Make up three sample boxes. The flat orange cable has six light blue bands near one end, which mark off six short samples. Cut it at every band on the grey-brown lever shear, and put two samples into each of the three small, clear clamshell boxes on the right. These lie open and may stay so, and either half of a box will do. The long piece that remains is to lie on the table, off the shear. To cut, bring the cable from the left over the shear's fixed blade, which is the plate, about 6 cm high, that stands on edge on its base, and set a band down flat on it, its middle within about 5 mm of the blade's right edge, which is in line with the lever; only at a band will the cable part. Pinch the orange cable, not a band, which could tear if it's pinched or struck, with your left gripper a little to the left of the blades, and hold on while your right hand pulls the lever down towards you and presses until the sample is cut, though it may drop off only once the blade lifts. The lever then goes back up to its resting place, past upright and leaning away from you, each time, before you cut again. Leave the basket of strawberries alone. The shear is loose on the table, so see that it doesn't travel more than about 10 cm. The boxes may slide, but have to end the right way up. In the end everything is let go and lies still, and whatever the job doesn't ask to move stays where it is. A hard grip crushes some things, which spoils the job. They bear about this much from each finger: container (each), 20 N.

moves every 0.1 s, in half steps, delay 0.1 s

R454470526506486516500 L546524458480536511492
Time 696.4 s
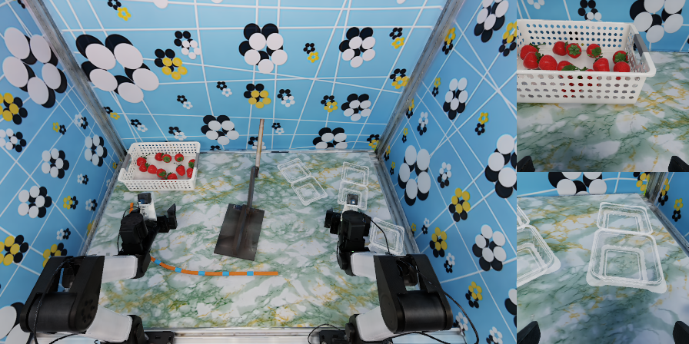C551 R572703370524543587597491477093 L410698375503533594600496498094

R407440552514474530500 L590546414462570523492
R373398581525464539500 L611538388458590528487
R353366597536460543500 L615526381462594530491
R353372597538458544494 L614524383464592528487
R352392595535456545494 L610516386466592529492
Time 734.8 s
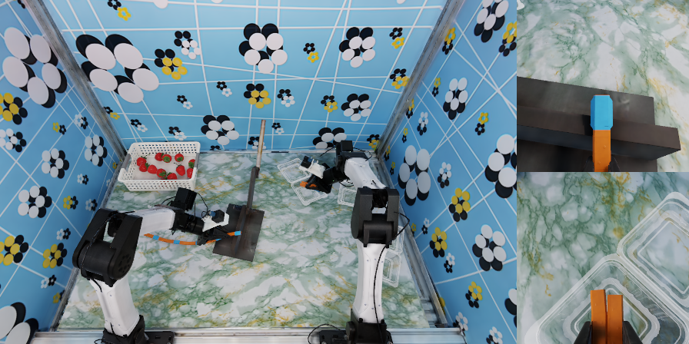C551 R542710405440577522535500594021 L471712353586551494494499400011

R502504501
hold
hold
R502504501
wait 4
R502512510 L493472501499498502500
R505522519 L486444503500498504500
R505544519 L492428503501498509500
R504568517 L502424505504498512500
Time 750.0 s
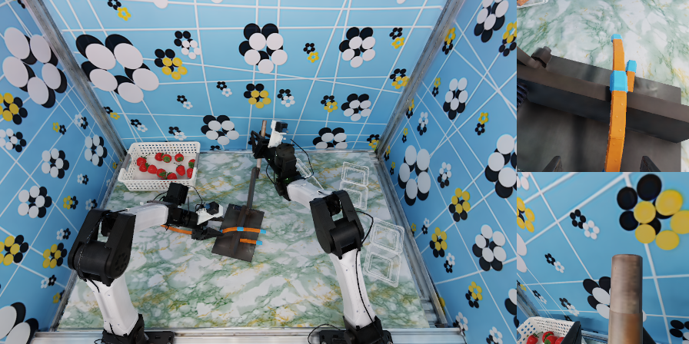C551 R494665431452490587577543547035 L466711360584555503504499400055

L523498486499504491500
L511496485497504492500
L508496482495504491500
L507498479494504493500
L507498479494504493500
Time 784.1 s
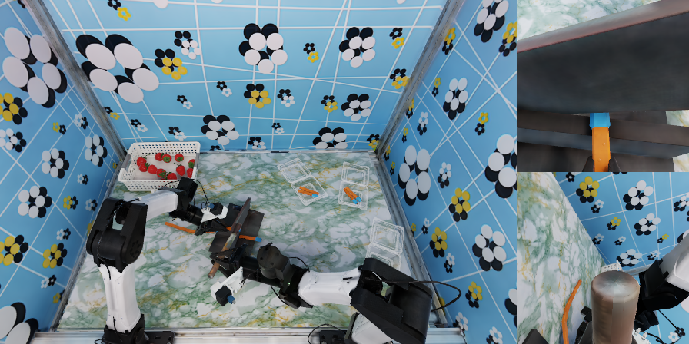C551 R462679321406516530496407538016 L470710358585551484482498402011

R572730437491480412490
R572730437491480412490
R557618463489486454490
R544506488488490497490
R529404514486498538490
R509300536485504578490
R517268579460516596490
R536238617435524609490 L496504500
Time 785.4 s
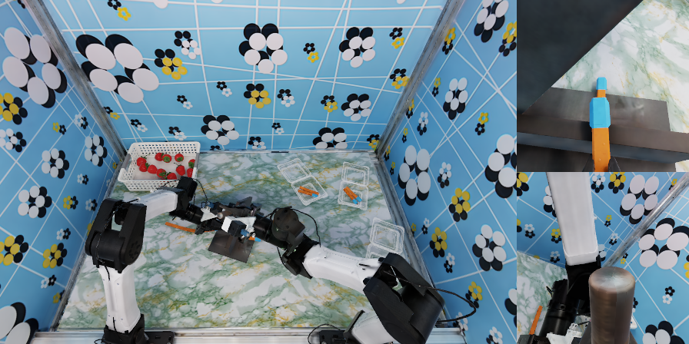C551 R471651348411492544540440570015 L470709358585551485482501402011

R592486716401558571504 L500506496
R586542711399560562500 L500506496
R577590705393558553500 L500506496
R571610694405546551500 L494484498497498501500
R562624684418534552500 L490464498497498503500
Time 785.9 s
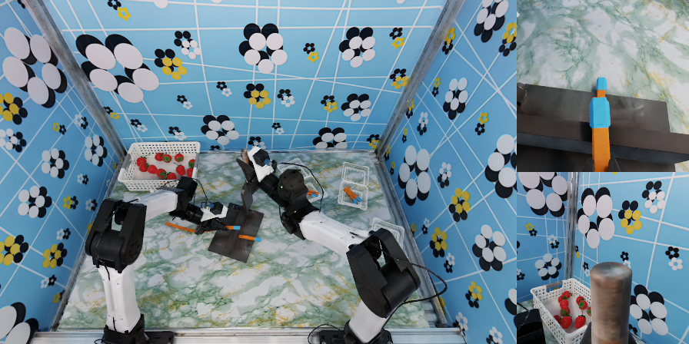C551 R484643385431486571572493569015 L470709358585551484482500402011

R566638679432534548514 L494444493500498506500
R569648672440536540505 L504428491503498508500
R578666656444542531500 L531438483507500514500
R603664649446550525495 L552458478508500518500
R600662624449546518500 L582492469506500522500
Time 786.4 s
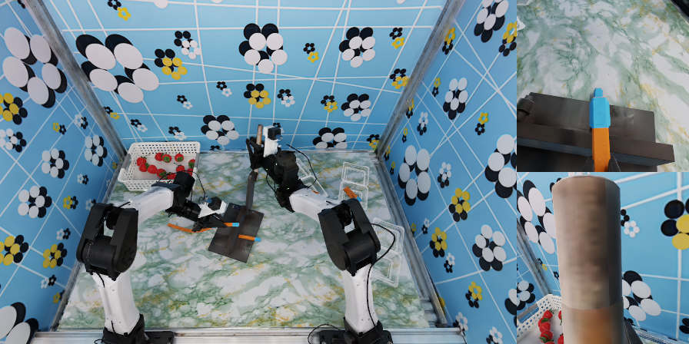C551 R490659416445491583578530555021 L471700356584552485483499401011

R584662595452540512500 L597512471505498524500
R563634561458528506500 L576530484507494520500
R549610538468518500500 L551536502509490515500
R541588521474514496500 L522528516509490510500
R538578518478512495500 L507518520508490508500
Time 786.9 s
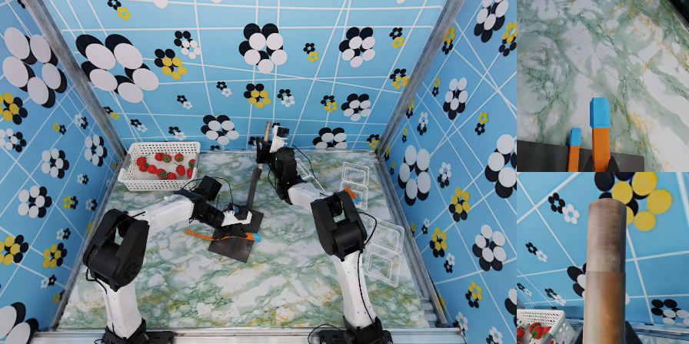C551 R497671429457499590581544539021 L486702348578559481479496402011

R517508505500506500515 L503514519508494506500
R496440494521498507515 L501514513508494506500
R495442496521498507509 L500514511508496506500
R499450497517498507500 L501514509507496505500
R506466502509500504500 L499510508507498505526
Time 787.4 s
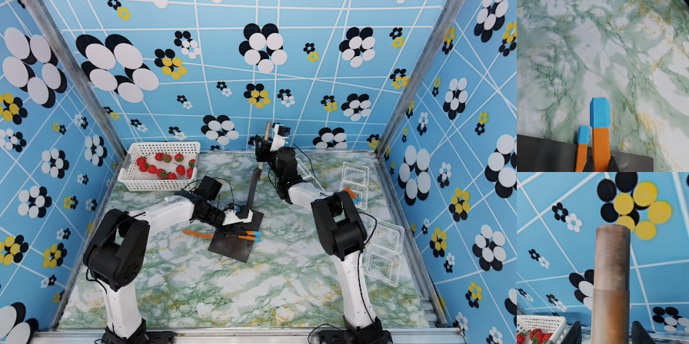C551 R498667430458493591580543540035 L486703351578560485483498402011

R507482503 L500508504505498504526
R508486501 L483496504501500498535
R508490501 L466482503499500491520
R508490501 L420482510496500483510
R508492501 L377482514495502476500
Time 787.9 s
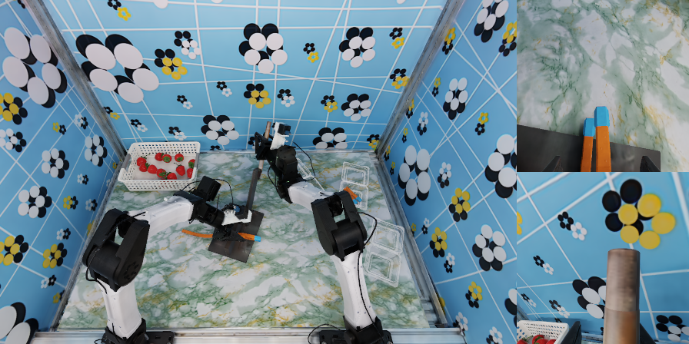C551 R498666430458492591580543541035 L482705353578561487485499401055

R508490501 L370492511496504474500
R506492500 L387508501497510475500
R503492499 L452526484496514479500
R501492498 L503532477496514483500
R501492498 L535518478500512485500
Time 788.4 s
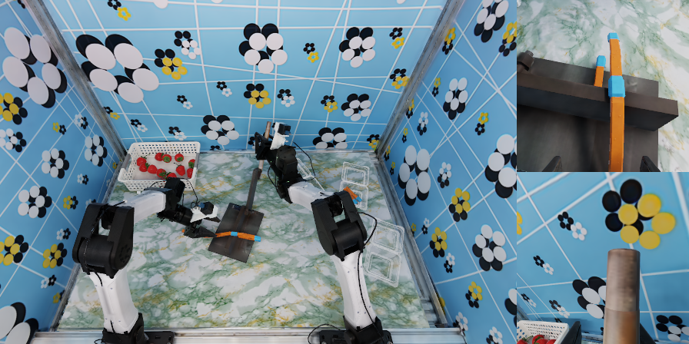C551 R498666430458492590580543541035 L461709357582556489488498401055

R501492498 L547512481499508487500
R501494498 L535506489499504487500
R503494499 L522500494496502488500
R503494499 L510496498494500489500
R503496499 L508494497493500491500
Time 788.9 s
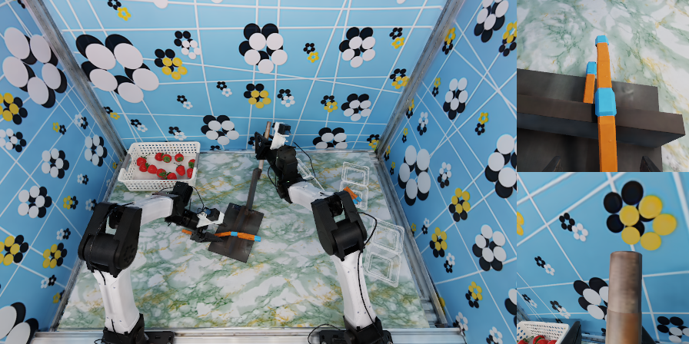C551 R497666430458491590580543541035 L466712355583554487483502401055

R503496499 L507496494490500492500
R503496499 L508496492490500492500
R501496498 L505496493492500492500
R501496498 L504494495495500496500
L502494496
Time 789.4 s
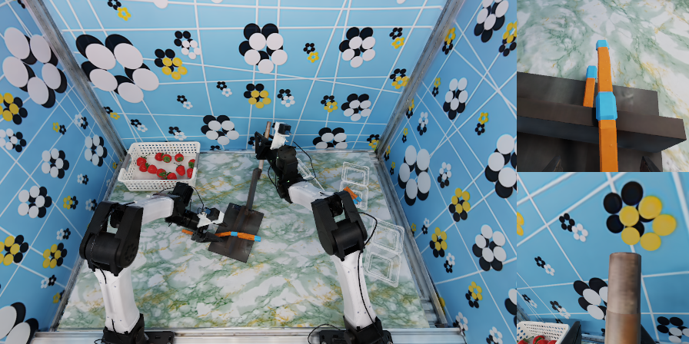C551 R498665430458491590580543542035 L467712355585552486484501401055

hold
hold
R500504500
R500506500
R500504500
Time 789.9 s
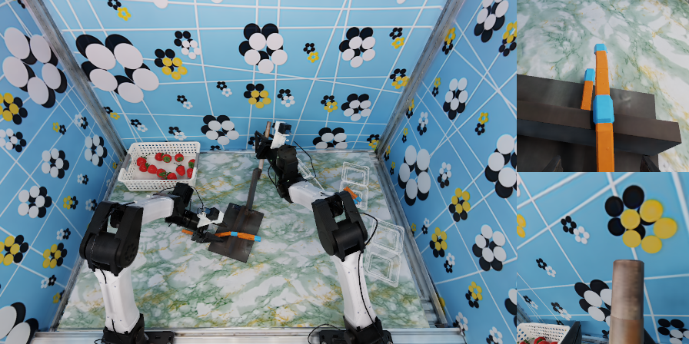C551 R498664430458490590580543542035 L467711354585551486484499401055

R500506500
R500504500
R500506500
R500504500
R500504500
R500504500
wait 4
L503502499500504500486
L506504496500508500486
L506506496500508500487
L508512492500508500494
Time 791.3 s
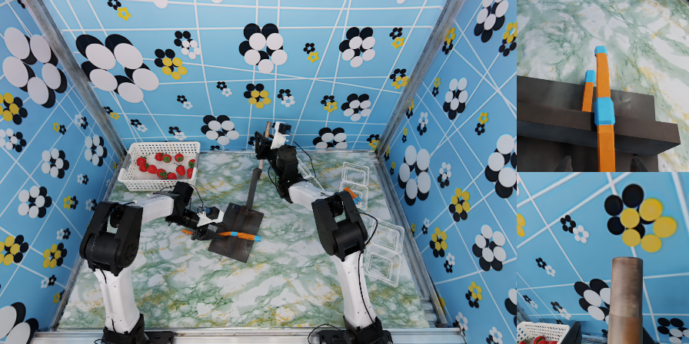C551 R498665430458491590580543542035 L467710355585551485483499401040

L504516491500506500492
L503514493500506500494
L502512494500504500492
L502512494498504499494
L502512494500504500492
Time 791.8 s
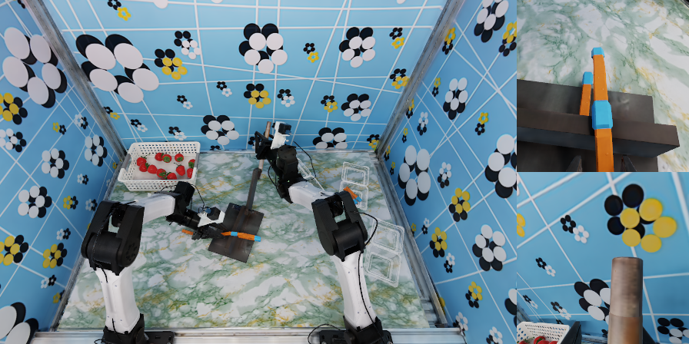C551 R498665430458491590580543542035 L468711354585551483481500402026

L502510496500502500494
L501504498500502500492
L501500498500500500495
L500500500500500500490
L500500500500500500492
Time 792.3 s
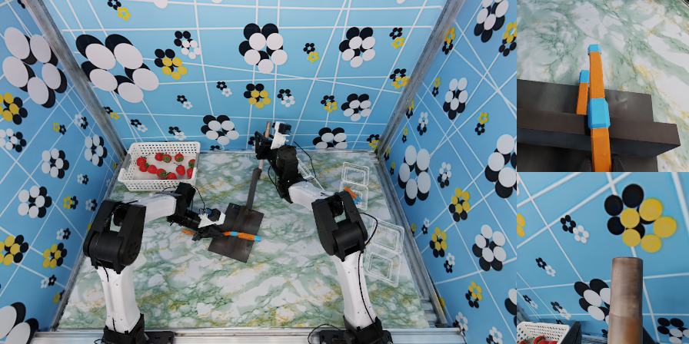C551 R498665430458491590580543542035 L468712354584551482480499402014

hold
hold
hold
hold
R500502500500502500474 L498500499
R500502500500502500474 L497498497
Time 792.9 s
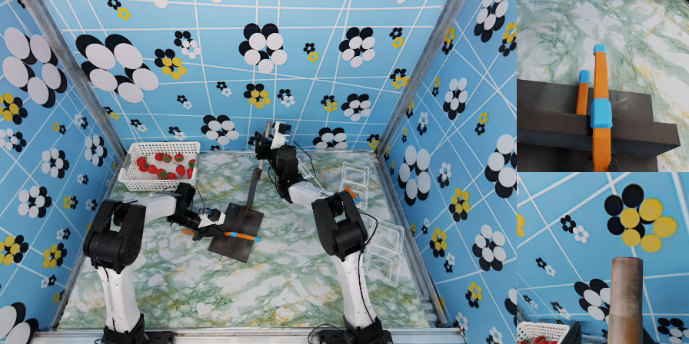C551 R498665430459491591580544540024 L468712354584551482480500402011

R480438481522496500485 L496498498
R463374463544494499494 L494498498
R442332431560484497494 L494498498
R420290400575474492494 L494498500
R417290383578470485490 L496498500
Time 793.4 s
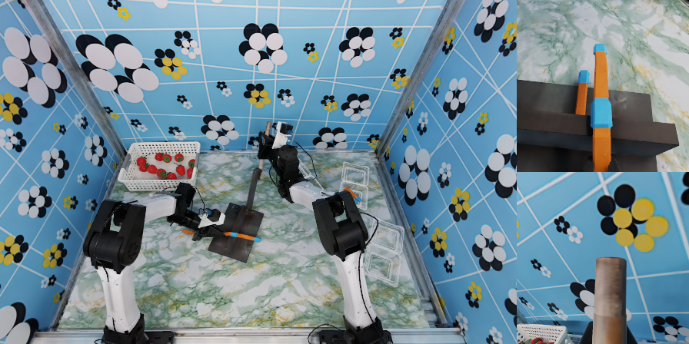C551 R499665430460491591581544540016 L468712353584551482479500402011

R414296373576468478490 L496498500
R409308358575464466490 L496498500
R408324347572462458490 L496498500
R402360334565458443490 L496498498
R401402327556458432490
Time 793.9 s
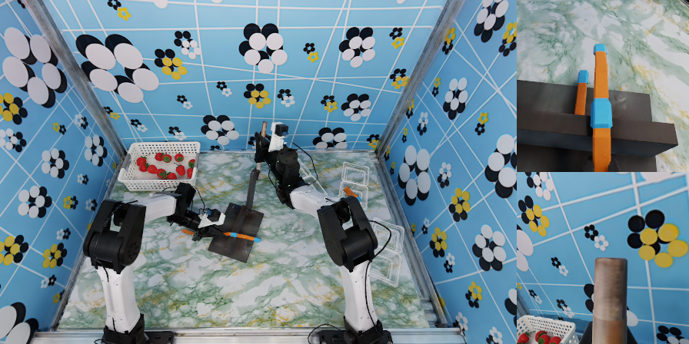C551 R495655418456487589584529546016 L468712353584551482479500402011

R400450318551458419490
R402500319543458407490
R405526317550456406490
R410546320559454405490
R415576324564454399490
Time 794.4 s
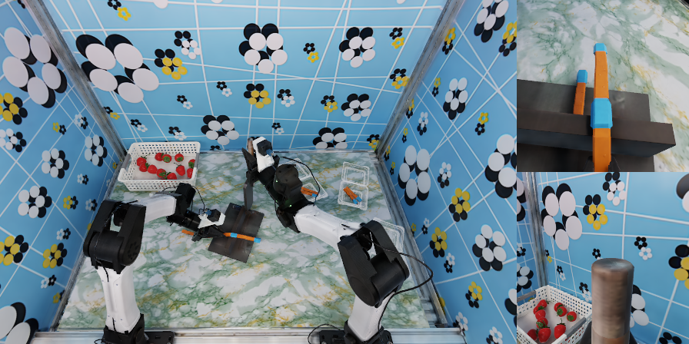C551 R485644389441486579581495559015 L468712353584551481479499402011

R419602330564458392504
R426622339569464390500
R432638346574468390500
R440656358575470393490
R444668369577472393493
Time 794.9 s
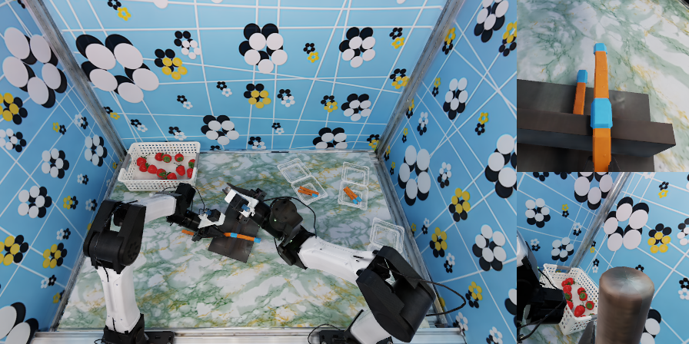C551 R471650353419489557552441562016 L468712353584551481479499402011

R454678388577478393493
R463682407580484397493
R475674435571490406490
R486658460567498417490
R513710449542488409504
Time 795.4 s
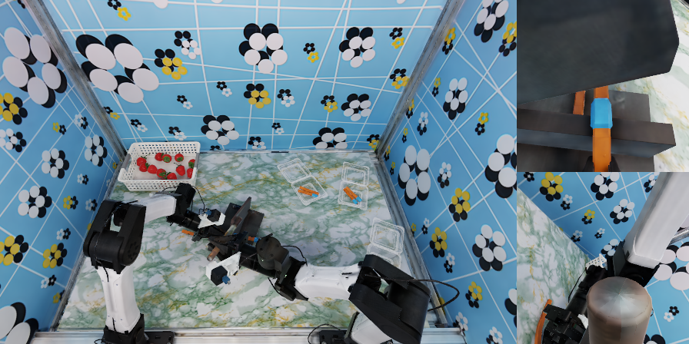C551 R460675326408511537506410543015 L468712353584551481479499402011

R536776428519478393500
R557772431503478395500
R578760433486480399500
R581754441483484400500
R581746441484484402500
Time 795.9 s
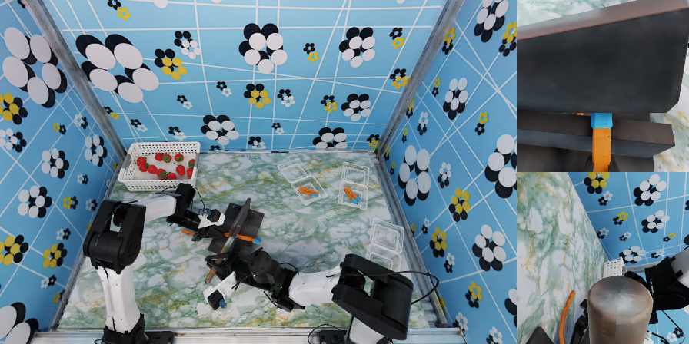C551 R458684321408519534492406532015 L468712353584550481479499402011

R580744442484484402500
R580744442484484402500
R580744442484484402500
R581746441484484402500
R581746441484484402500
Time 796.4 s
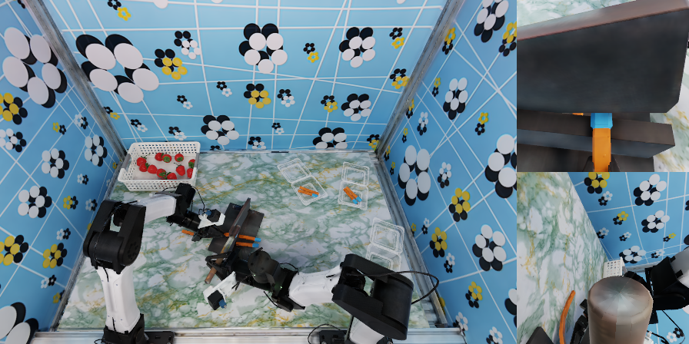C551 R458684321408519534492406532015 L468712353584550481479499402011

R581746441484484402500
R580744442484484402500
R558626464485486448500
R538510488485490494500
R515402511485496537500
R486294533486502581500 L496498505
R495258576460514600500 L484492508
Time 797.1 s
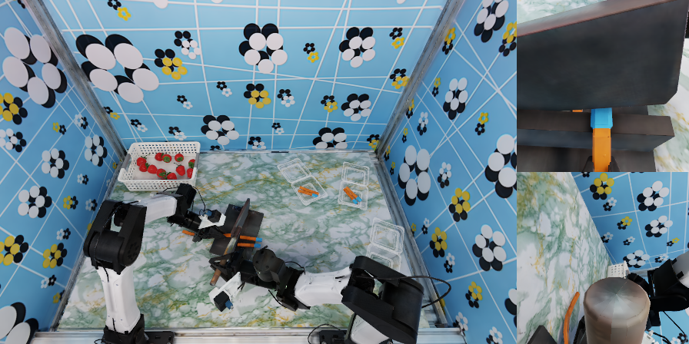C551 R461684320407521529490406533015 L468712352584550481479499402011

R515222615436522617500 L477486508
R544222648423530622500 L445494512502502510500
R569246667419538616500 L420502516504502521500
R583302686415546605500 L395524517504504536500
R589354702411552595500 L383546510503506549500
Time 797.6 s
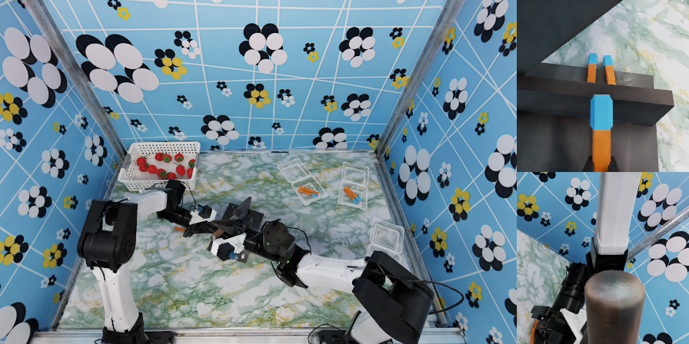C551 R466656344410493543536432564015 L456711358581558487483503402011

R591418713408556585500 L384562504501508559500
R593474725402558579500 L387574501502508564500
R589536723396560567500 L410568497498506551500
R584590719391560559500 L430558497496506540500
R579620711399550555500 L459544494494506524500
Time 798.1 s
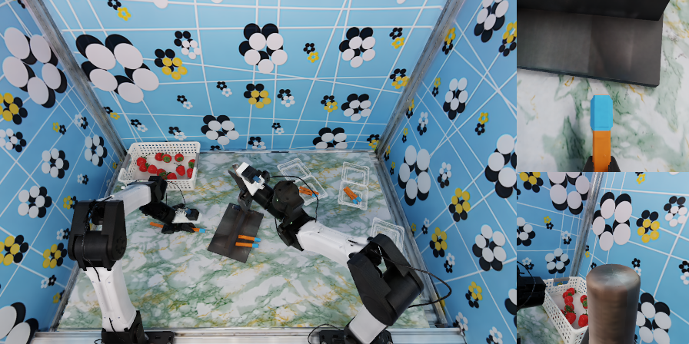C551 R478644376427485566568478570014 L437718361560580491481503402011

R572640701410542556500 L479534493492506514500
R577658695423540550514 L494528493492504508530
R584668689432542543506 L499524493492502503530
R590688669437546532500 L501512492491502501527
R608684657440552525500 L503502493491502501510
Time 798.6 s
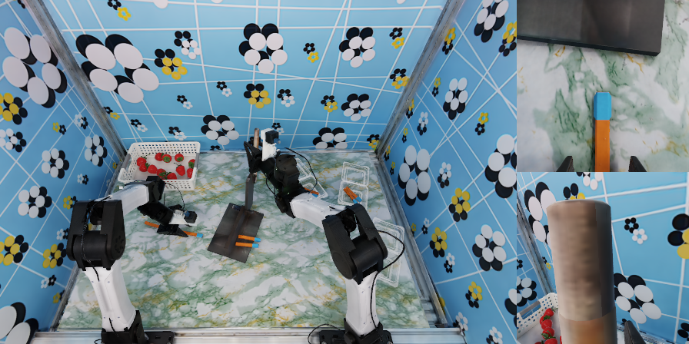C551 R489655410444489582579524557023 L433720361553584491480503402042

R600680628446548516500 L503464493491502501505
R589682604449544509500 L503432493491502501500
R572656571456534501500 L504404491494502500500
R558632548462526497500 L504386484494502500500
R547600533472520495500 L504412480494502500500
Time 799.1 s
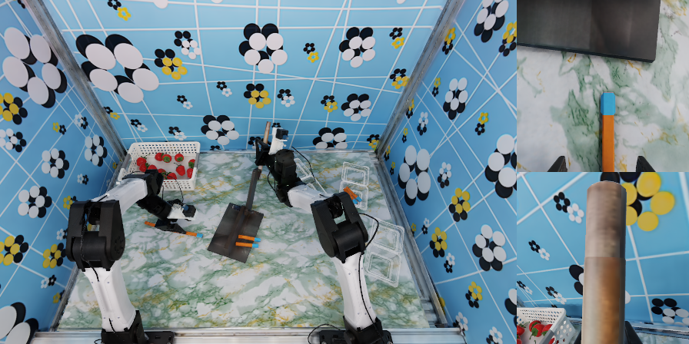C551 R497672427458499591582542538021 L432712363553584491480502402049

R544582529479518493500 L505448478492502499500
R527508503504512502540 L504484476489502500500
R510436476527504509540 L504496480489502500500
R514436456526502511529 L504496486494502500500
R519430443524500510509 L505496489
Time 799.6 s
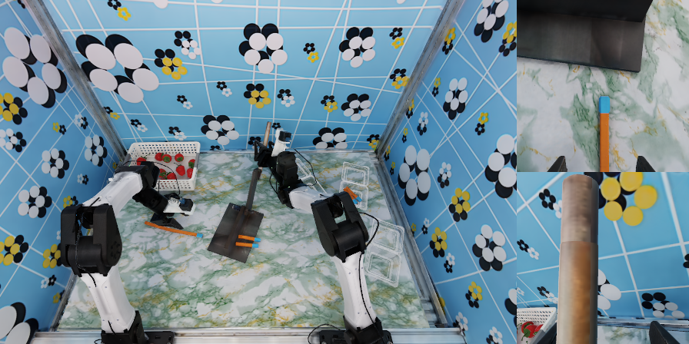C551 R500674427461499592583543536062 L433704362553584490480501402049

R529442430518502508505 L503498493
R534466423509502504500 L503498497
R509516404500476478500
R481554388493452454500
R472574380490438440500
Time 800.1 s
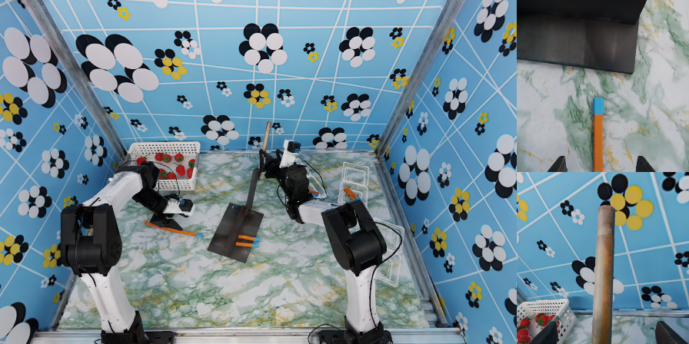C551 R504672408454499589582538543068 L433703360553584488479499402049

R477586378486436436500
R486594377483438437500
R488602372479438435500
R492604369477438434500
R495606366477438436500
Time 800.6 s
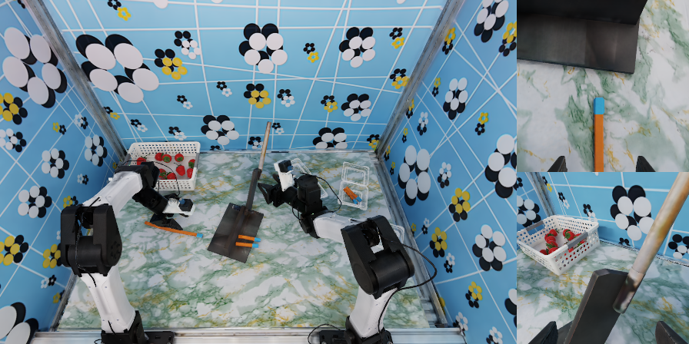C551 R502683388431525568572516567068 L433703361553584488479499402049

R500606364477438436500
R504608361475438435500
R506604362475440435500
R502596360474440437500
R496576375479444446500
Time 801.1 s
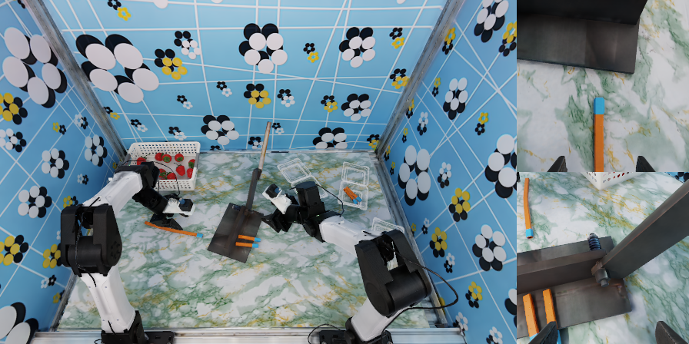C551 R502700363430562535545501589068 L433703361553584488479499402049

R493556397484452454500
R493534432490466468500
R494518458494478478500
R498508480496488488500
R500506489497494492500
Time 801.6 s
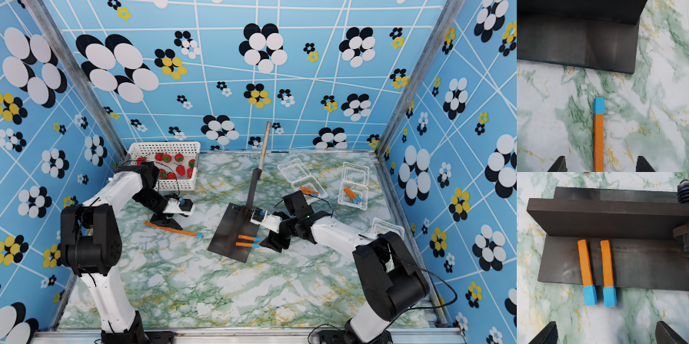C551 R499706351436575518526499597068 L433703361553584488479499402049

R501506492496496494500
R499504493496496494500
R498502495497496497500
R498502495
R497502497
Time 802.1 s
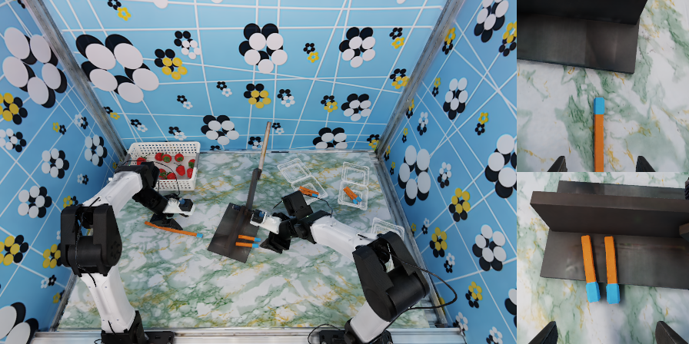C551 R499706350437576517524499597068 L433703361553584488479499402049

R500504496
R499504497
R501506498
R500506500
R500506500
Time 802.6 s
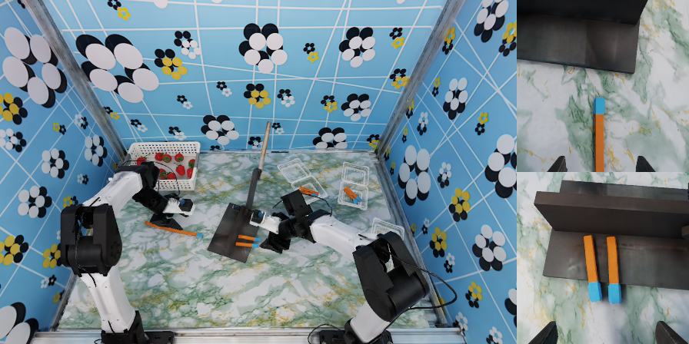C551 R499706350438577516523499597068 L433703361553584488479499402049

R498504499
hold
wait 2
R469520511502496501500
R441538523506492502500
R419556527506490502500
